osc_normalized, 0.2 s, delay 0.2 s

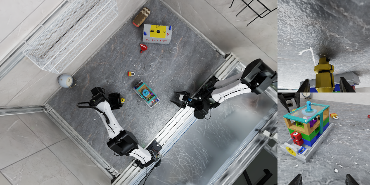R 145 -90 72, 87 37 -32, 39 -92 0, 60. L 383 162 45, -28 -38 -88, 79 -61 1, 42. Camera 289 91 928, 5 -5 -100, -73 -68 0

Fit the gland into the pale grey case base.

[0.000, 0.000, 0.000, 0.000, 0.000, 0.000, -0.24, 0.005, 0.000, 0.003, 0.000, 0.000, 0.000, 0.13]
